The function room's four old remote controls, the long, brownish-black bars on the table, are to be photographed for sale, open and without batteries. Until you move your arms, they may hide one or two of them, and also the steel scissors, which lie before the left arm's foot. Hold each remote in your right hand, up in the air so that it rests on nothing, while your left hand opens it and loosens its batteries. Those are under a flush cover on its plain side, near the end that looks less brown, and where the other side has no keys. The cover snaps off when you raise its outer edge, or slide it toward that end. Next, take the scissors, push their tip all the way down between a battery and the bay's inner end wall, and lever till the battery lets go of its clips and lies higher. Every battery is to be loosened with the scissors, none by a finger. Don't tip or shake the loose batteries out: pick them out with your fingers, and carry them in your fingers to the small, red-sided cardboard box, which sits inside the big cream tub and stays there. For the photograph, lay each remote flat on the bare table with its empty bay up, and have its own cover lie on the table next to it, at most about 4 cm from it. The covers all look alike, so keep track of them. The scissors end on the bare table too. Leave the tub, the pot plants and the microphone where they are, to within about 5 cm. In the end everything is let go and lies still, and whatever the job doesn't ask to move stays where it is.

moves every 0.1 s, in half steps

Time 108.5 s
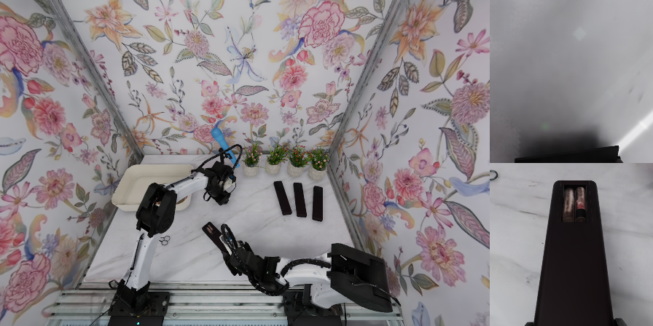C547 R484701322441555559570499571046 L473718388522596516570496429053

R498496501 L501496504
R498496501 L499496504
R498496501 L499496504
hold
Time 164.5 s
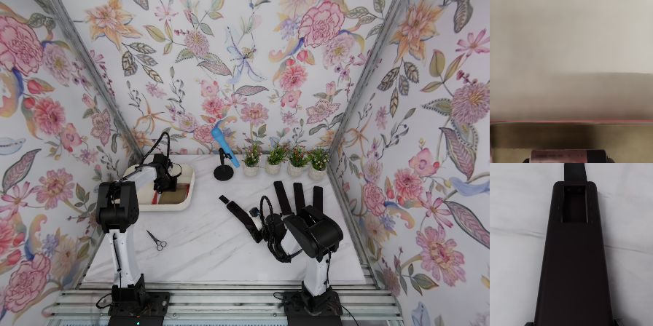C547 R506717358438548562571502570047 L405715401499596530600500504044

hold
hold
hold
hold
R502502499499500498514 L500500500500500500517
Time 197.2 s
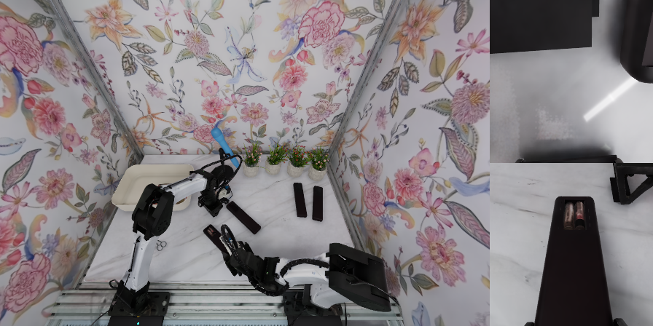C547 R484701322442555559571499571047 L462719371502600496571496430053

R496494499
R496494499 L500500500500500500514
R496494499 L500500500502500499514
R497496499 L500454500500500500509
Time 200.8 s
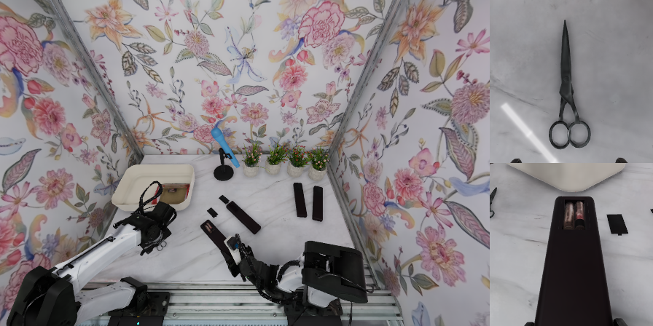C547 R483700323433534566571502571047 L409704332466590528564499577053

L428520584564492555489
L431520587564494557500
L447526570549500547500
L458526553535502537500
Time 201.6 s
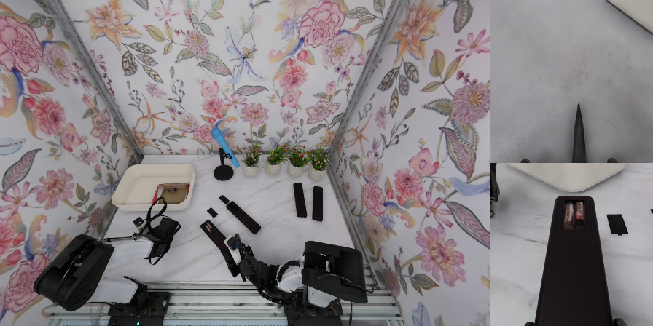C547 R483700323433534566571502571047 L396717341439564548562500578047

L499510511506502505500
L499514504501502504500
L499508504
L499502504
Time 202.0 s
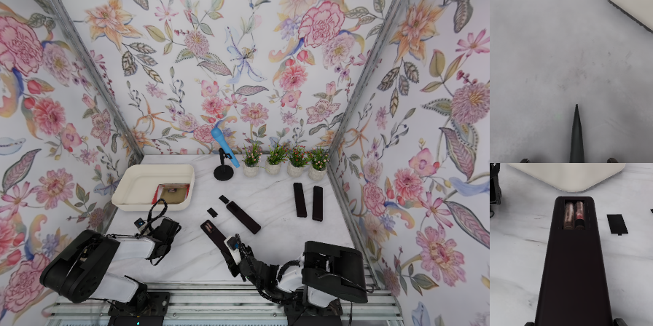C547 R483700323433534566571502571047 L396719341439563549562500578047

hold
hold
hold
L501502502499502503460
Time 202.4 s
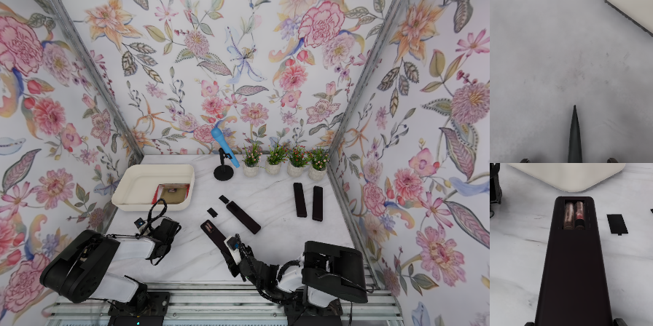C547 R483700323433534566571502571047 L396719341439562549562499578047

L500502500499502503460
L500502500499502503474
L500502500498502501491
L500502500498502501492
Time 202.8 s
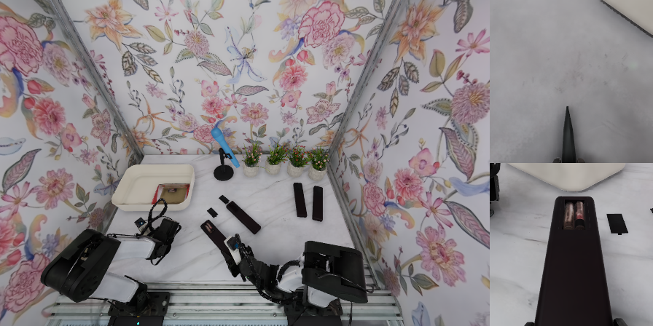C547 R483700323433534566571502571047 L396719342439562549563500578010

L499502498498500501492
hold
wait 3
L509476482486502494492
L516450465471504488492
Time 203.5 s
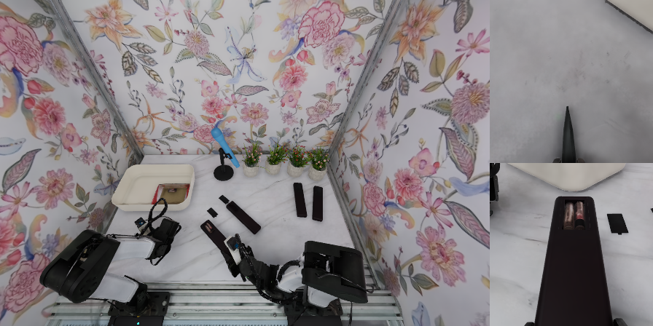C547 R483700323433534566571502571047 L396717340439563547563504577010

L552418467461506468492
L587404470454506449492
L612408462444506436492
L622418447436506430492
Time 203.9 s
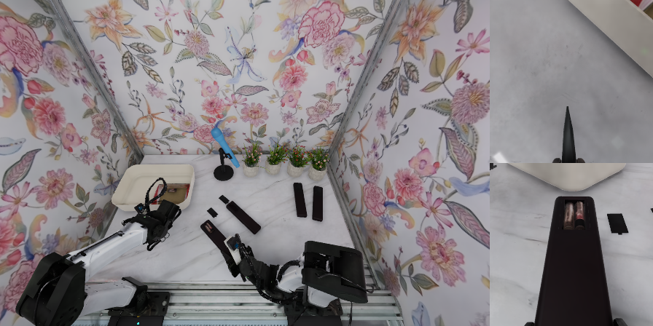C547 R483700323433534566570502571047 L406702343454578542567500575010

L630424442434506424492
L640428445433506421492
L652436451431508415492
L662440455432508411492
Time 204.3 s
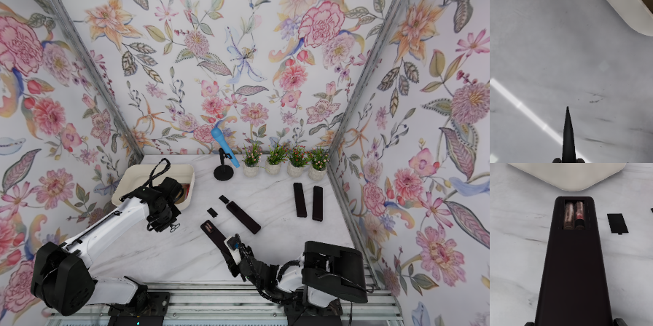C547 R483700323433534566570502571047 L428688342492599515569495572010

L667450457430510407492
L667454457430510405492
L662458463432510406492
L660456470434510406492
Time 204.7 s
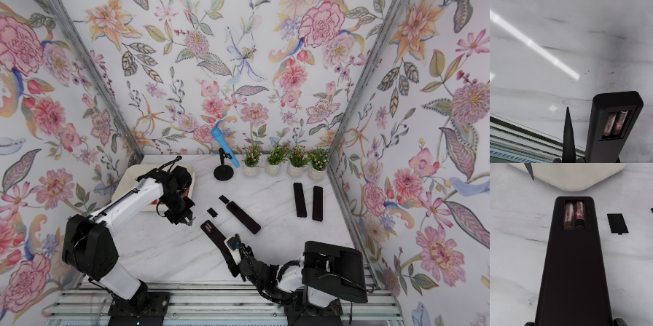C547 R483700323433534566570502571047 L448686340526595486569492571010

L636464478444508415492
L613472487450508423492
L573484493460504439492
L547492504470502451492
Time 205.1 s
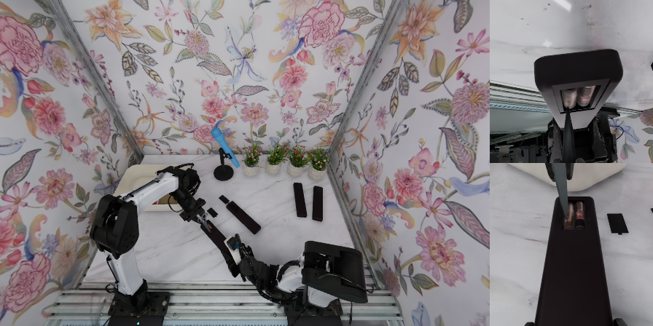C547 R483701323433535566570502571047 L464689339554573459569489571010

L528484504480500464492
R498494501 L521474502490500474492
R496488501 L520468498496500480492
R496488501 L518466496497498484492
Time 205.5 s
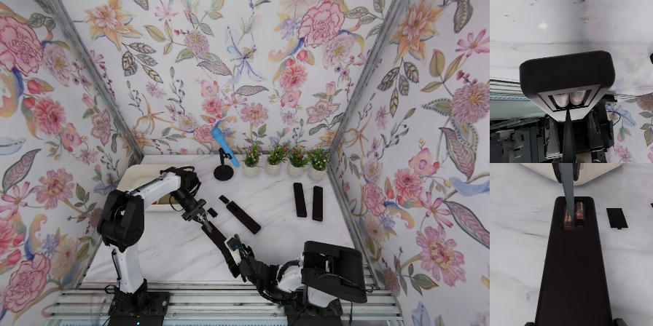C547 R484702323434536566570501571047 L465690340559567455569487571010

R496488501 L518468496496496487492
R496490501 L516468497494496487492
R496490501 L514472498496496489492
R498492501 L510478497498498492492
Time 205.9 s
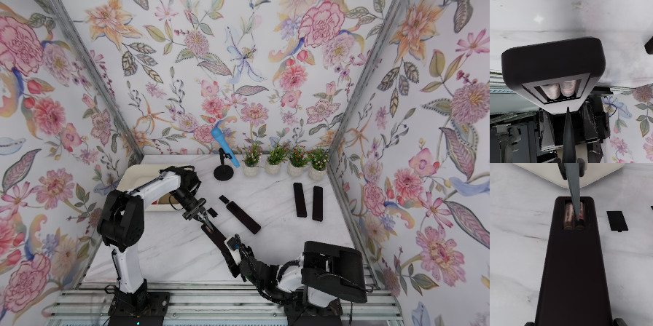C547 R484701323433535566570501571047 L466688340562564455568485572010

R498494501 L505488496
R497494499 L503492497
R498496501 L502494499
L500496500
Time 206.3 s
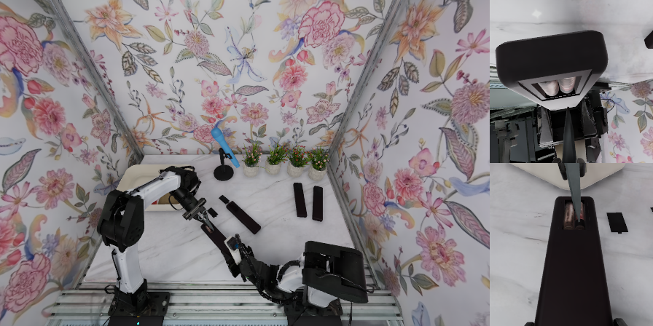C547 R484700323433535566570502571047 L467687339563562454567485573010

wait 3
L504504499
L506512498
L506518498
L504522499
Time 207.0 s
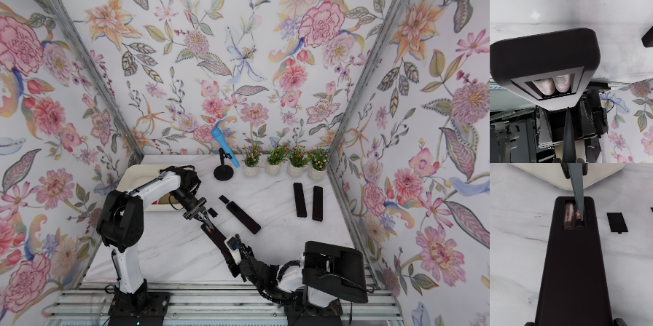C547 R484700323433535566570502571047 L467687339564563455567484572010

L501524496
L499522496
L499518498
L497516499
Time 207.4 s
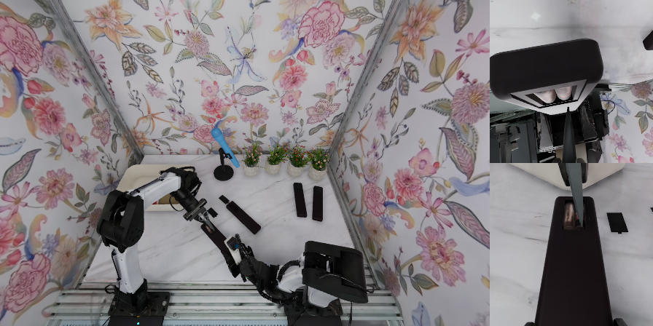C547 R484700323433535566570502571047 L467688339564563455567483572010

L497514499
L499514498
L499514496
L499514496
L497512499
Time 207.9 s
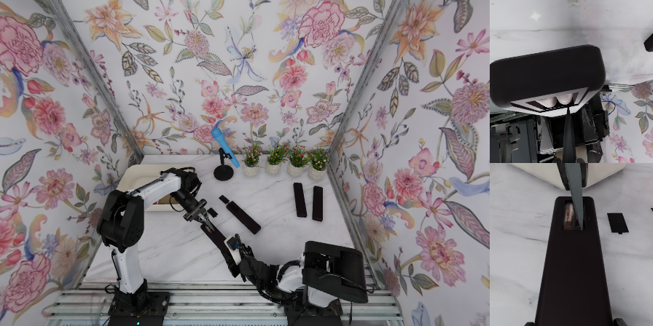C547 R483700323433535566570502571047 L467689339564563455567483572010

L500508500
L500506500
L500506500
L498506501
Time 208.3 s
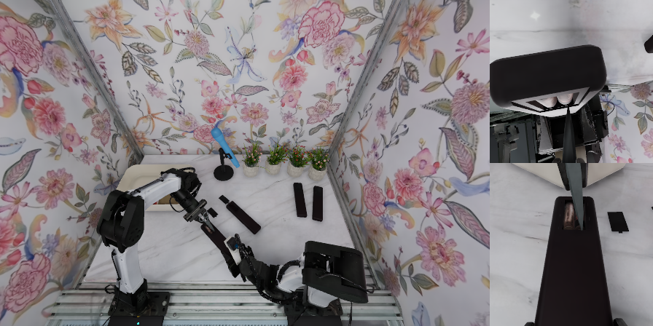C547 R483701323433535565570502571047 L467689339564562455567484573010

L498506501
L498504501
L498504501
L498504501
L500504500
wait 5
L496504501
L497504503
L494508506501500504492
L493510511
L494512513509502510492
L494514514515504514492
L500510513524502522492
R498496501 L499508511530502528492
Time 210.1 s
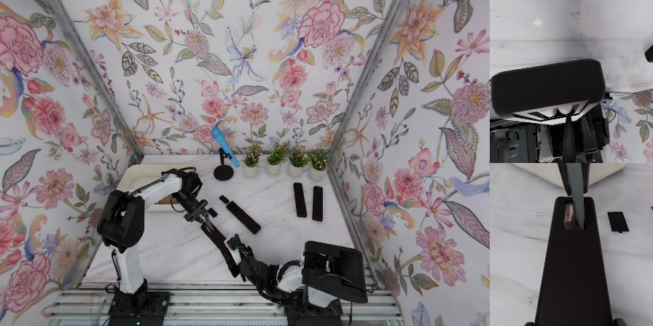C547 R483701323433535565570502571047 L467691339560567457568485572010

L506496498533500530492
L508490491529498526492
L505490494519496519492
L503492497509496510492
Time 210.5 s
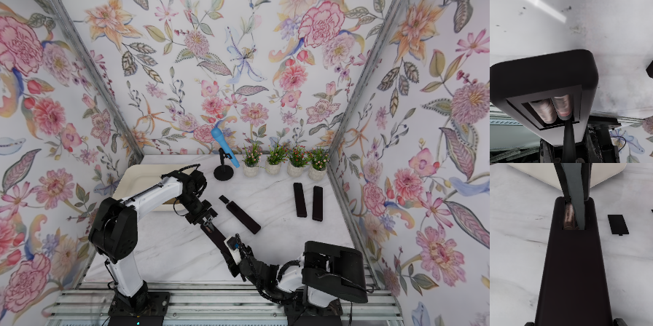C547 R483700323433534566570502571047 L468691338550580466571485569010

R502504499 L502492499503496503492
L499492498
L499492498
L499492498
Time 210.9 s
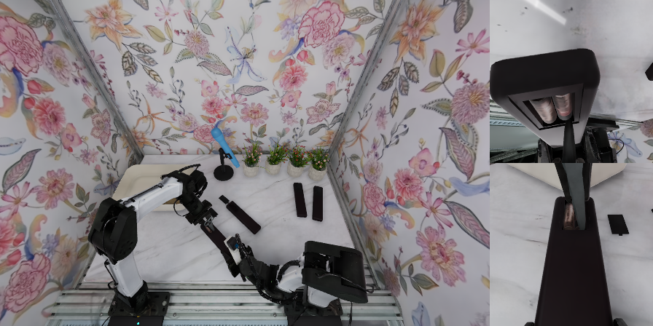C547 R483700323433534566570502571047 L469691338550580467570486570010

L499492498
L499492498
L499494498
R502504499 L500494500
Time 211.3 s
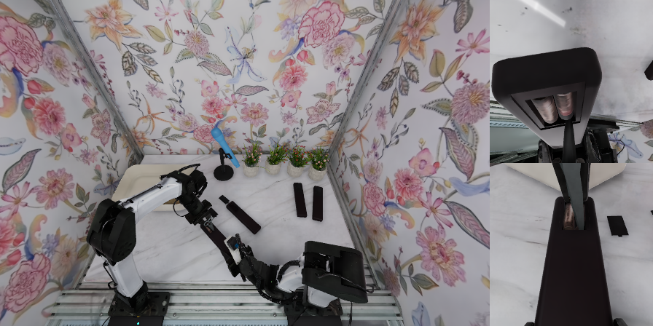C547 R483700323433533566571502571047 L468690338549581468570485570010

R502506499
R502506499
R502506499
R502506499
R502506499
R502506499
R502506499
R502506499
R502506499
R502504499
hold
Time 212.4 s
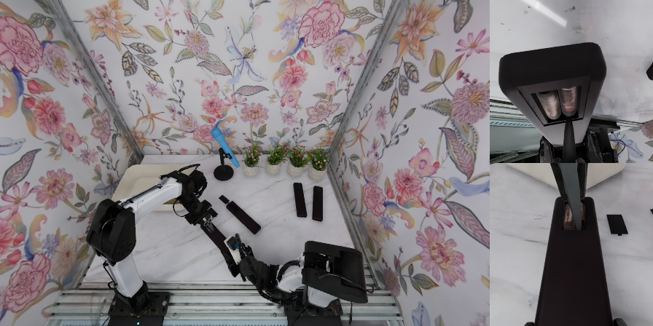C547 R483700323433534566571502571047 L468690338549581468570486570010

L503498501
L503498501
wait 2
L503506501
L502514499
L500514500
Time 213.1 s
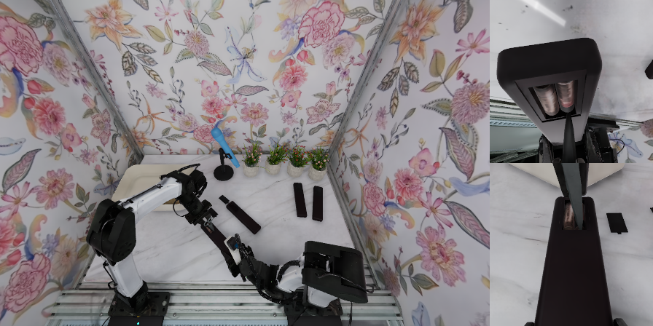C547 R483700323433535566571502571047 L469690338550581468570485570010

L499514498
L500514494509500510492
L503512491519500519492
L503512491526500529492
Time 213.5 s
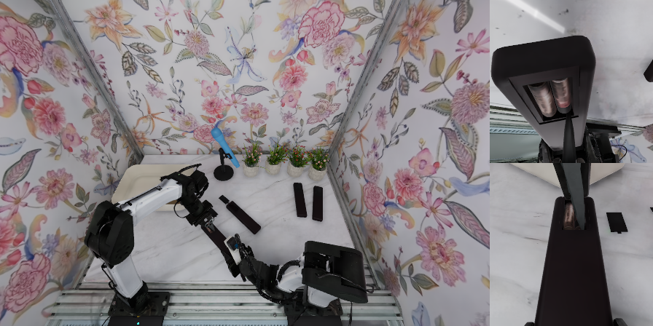C547 R483700323433535566571502571047 L469690338546584473571483568010

L503512491527498533492
L503514489527496533492
L501518489527496533492
L498518492522494529492
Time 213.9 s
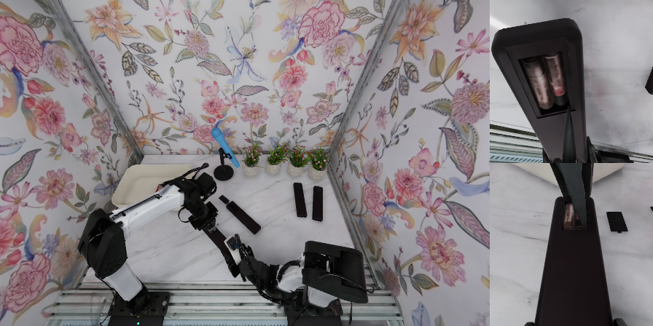C547 R484701323433535566571501571047 L471690336533594487575483564010

L496518495516494522492
L493520498510494520492
L494520500510494518492
L494518500511496515492
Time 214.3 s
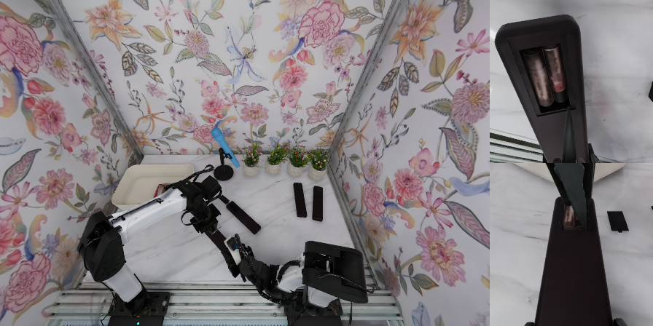C547 R483701323433535565570501571047 L472690335526596492576485564010

L494516500511496515492
R498496501 L494516500513496515492
R498496501 L494516500514496517492
R498496501 L492516501511496513492
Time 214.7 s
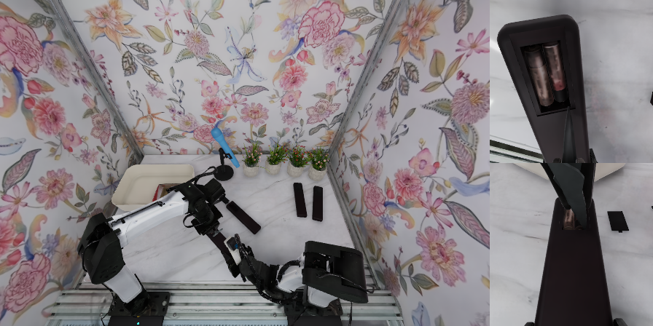C547 R483701323433535565570501571047 L472690335521598497576485563010

L492516502506496511492
L489514506490496495492
L486512509477496482492
L487510506468498472492
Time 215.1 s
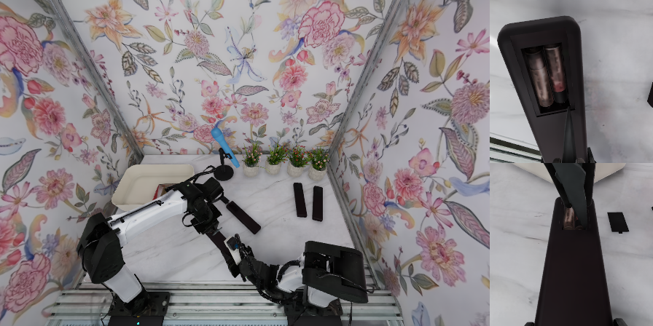C547 R483700323433534566570502571047 L471689336525597495574484566010

L487510506462500468492
R502504499 L494512500459504465492
R504508499 L496514499457506463492
R504508499 L499502496469508474492
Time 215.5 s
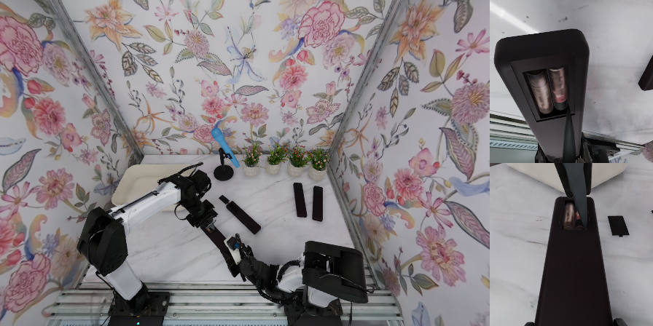C547 R483700323432534566570503571047 L469689338541589481570483570010

R504506499 L500490494481508485492
R502506499 L501480491490508495492
R502506499 L500476494493506498492
R502506499 L489488491486502496492
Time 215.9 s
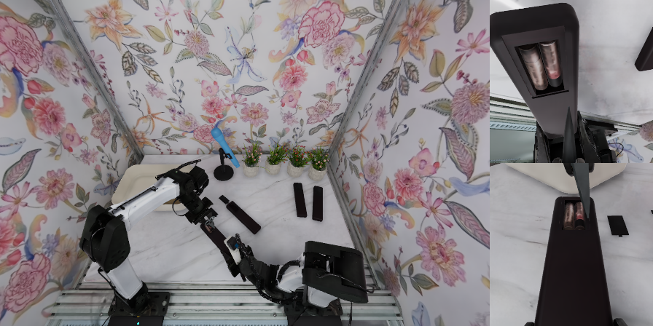C547 R483700323433534566570502571047 L470684338547584474570482569010

R502504499 L476500485481502493492
R502504499 L475512489469500483492
R502504499 L479518494462502474492
R502504499 L488530495459504469492
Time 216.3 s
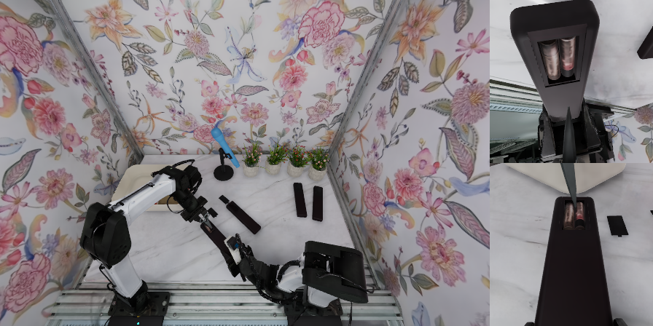C547 R483700323433534566571502571047 L466683338555576466568484572010

R502504499 L494532494458504467492
R502504499 L499520492471504476492
L503510491482504483492
L503504491491502490492
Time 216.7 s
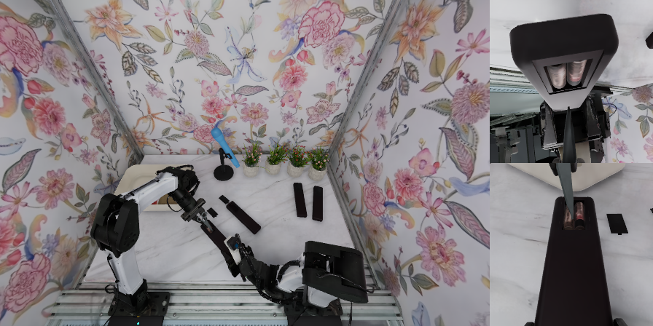C547 R483700323433534566571502571047 L466685338562565457567484572010

L499506492490502495492
L498510492491500499492
L498512492492500501492
L496512495492500501492
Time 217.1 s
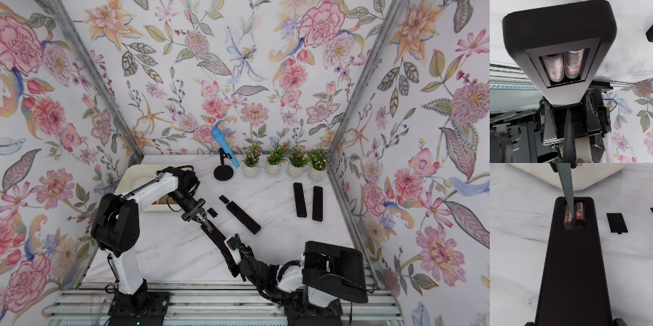C547 R483700323433535566571502571047 L466685337563564456567483572010

L497512497492500502492
L497510497494500502492
L497506497
hold
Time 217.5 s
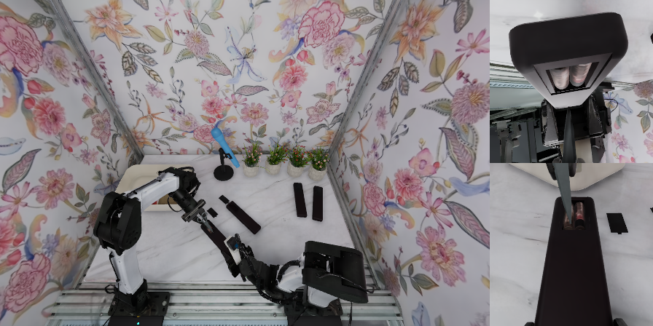C547 R483700323433535566571502571047 L466686337563563454568486572010

hold
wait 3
L499506503
L495514506
L497518505
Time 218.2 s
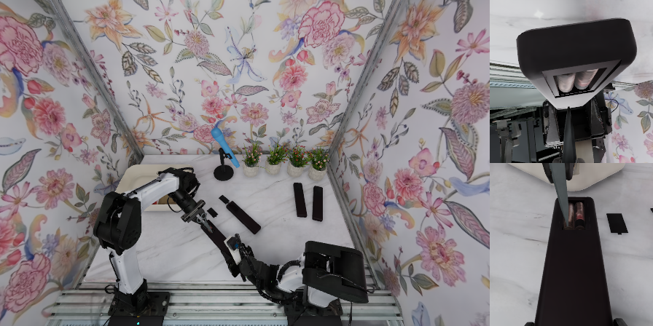C547 R483700323433534566571502571047 L466687337563563454567486573010

L497520505
L499520504
L502516506
L501512508
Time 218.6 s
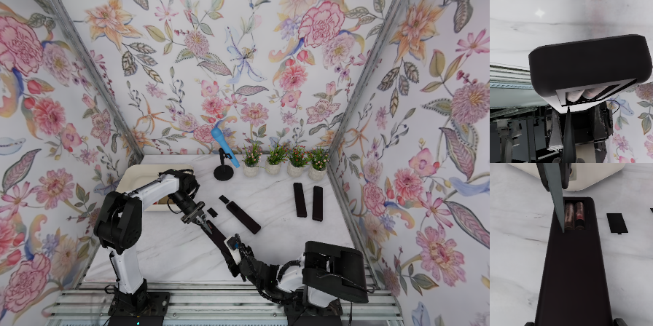C547 R483700323433535566571502571047 L465688336563562453567487573010

L501512510
L501510508
L501510508
L501510508
L501510508
L501510508
L500508506
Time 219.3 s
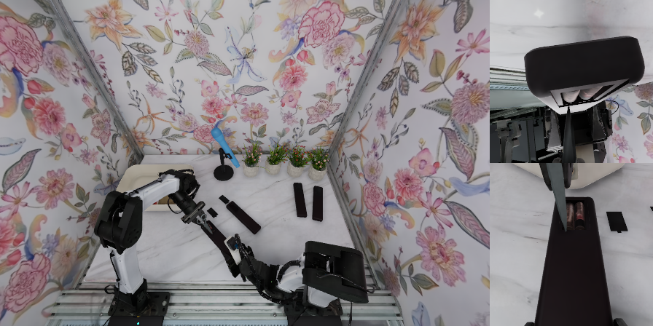C547 R484701323433535566571501571047 L465689337563562453567486573010

L499506504
R498496501 L499504503
R498496501
R498496501
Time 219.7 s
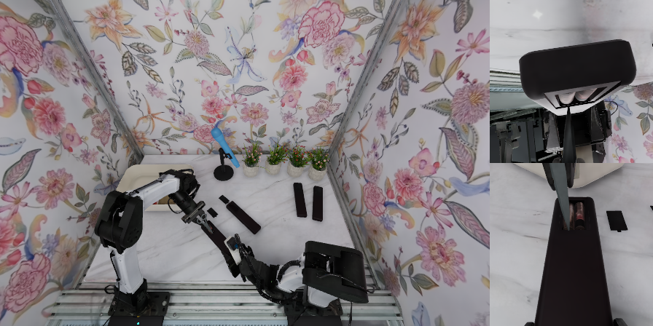C547 R484701323434536566571501571047 L466690337563562454567485573010

R498496501
R498496501
R498496501
R498496501 L498502501
R498496501 L496504501
R498496501 L494506506
R498496501 L493508511503500503492
R498494501 L494508513509500510492
R496494501 L496506514515502514492
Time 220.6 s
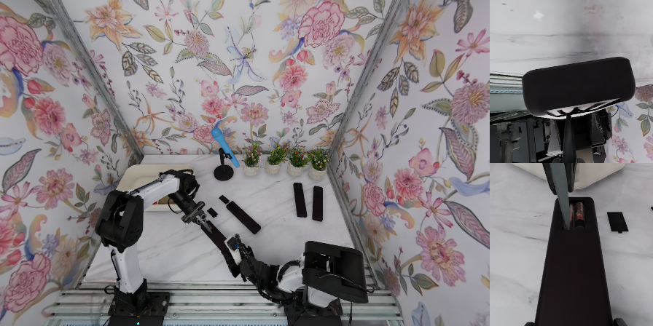C547 R484701323433535566570502571047 L465691338563563454567486573010

L501502510523502520492
L502500508532500528492
R498496501 L506494500535498531492
R498494501 L511488494533496530492
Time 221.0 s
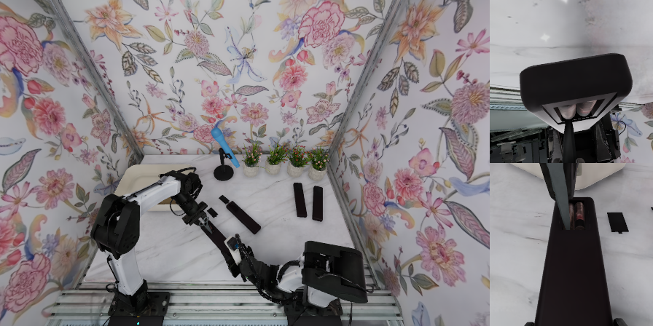C547 R483700323433535566570502571047 L466691337556572459570486570010

L508488498521494521492
L504490501512494513492
L503490501506494505492
L503490501505496503492
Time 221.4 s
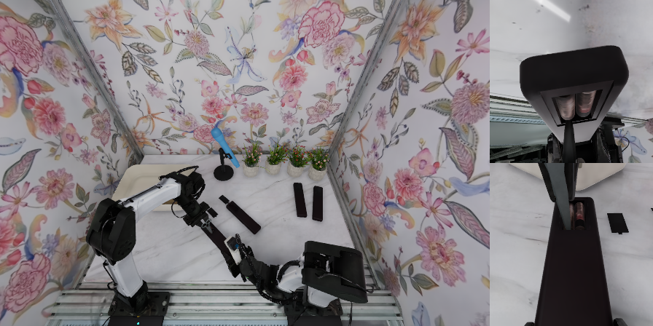C547 R483700323433534566570502571047 L467691336550579464571487569010

L503488501504496501492
L503488501506496500492
L503488501
L501488502
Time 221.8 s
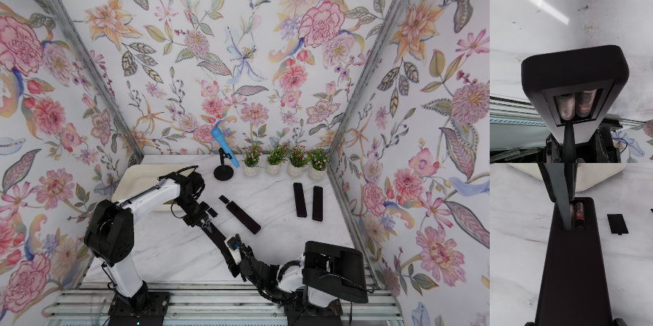C547 R483700323433534566570502571047 L467691336549580467570486570010

L501492502
R500506500 L503496501
R502506499
R500506500
R502506499
R502506499 L499506498
R502506499 L499512496
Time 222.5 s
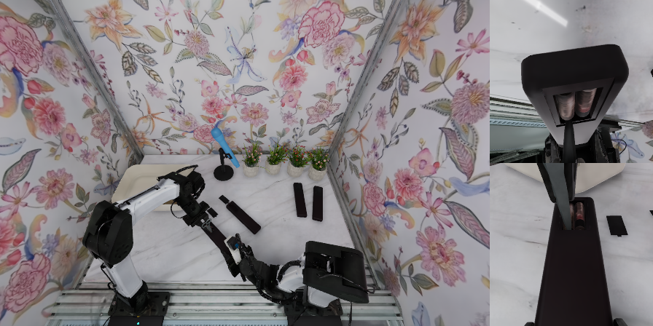C547 R483700323433534566571502571047 L467691336549581468570486570010

R502506499 L499512496
L498508494
L500504494507502510492
L503504491517502520492
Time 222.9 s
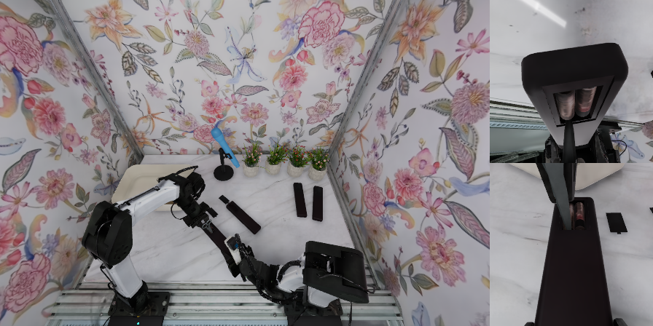C547 R484700323433535566571502571047 L467691336548582469570485570010

L503502491526502528492
L503504491529500531492
L503504491527498531492
L503506491527498533492
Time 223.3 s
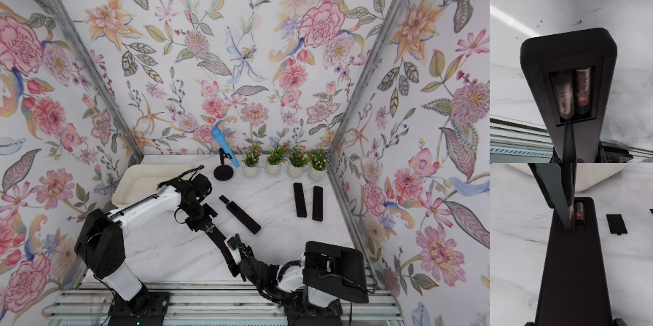C547 R483700323433534566571502571047 L468691335535592483573485566010

L502506493521498527492
L501508496517498520492
L499508496511498515492
L499508496508498512492
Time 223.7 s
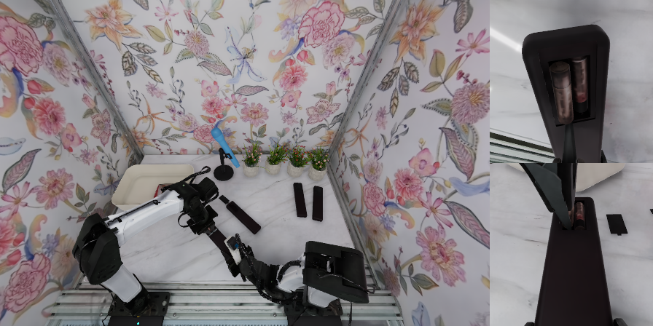C547 R483700323433534566571502571047 L469691334525597492575486565010

L501508496508498512492
L500506494508498512492
L500504494510500512492
L500504494509500510492
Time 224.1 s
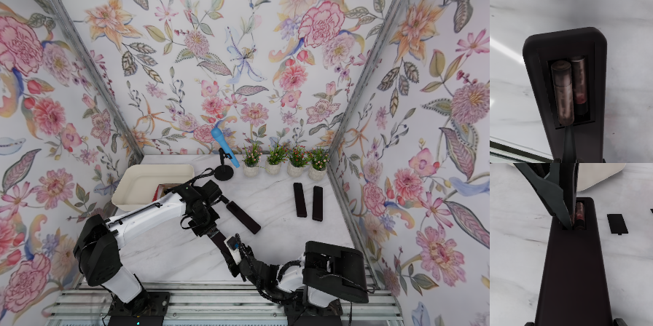C547 R483700323433534566570502571047 L469692334519598498576487564010

L500504494506500506492
L501502496
L497500499488498489492
L496498499474500477492
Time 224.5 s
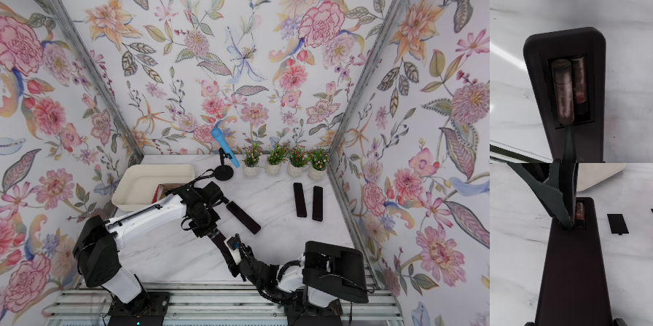C547 R483700323433534566570502571047 L469692334519598499575487565010

L494496500464500467492
L496496499458504461492
R502504499 L500498494456508460492
R502506499 L506498492455510458492
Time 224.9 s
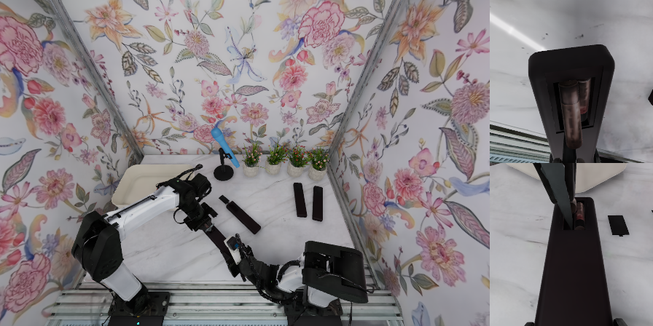C547 R483700323432534566570502571047 L466691336534593486570485570010

R502504499 L509484489467510469492
L510472486476510478492
L512460486485508486492
L510458491489506491492
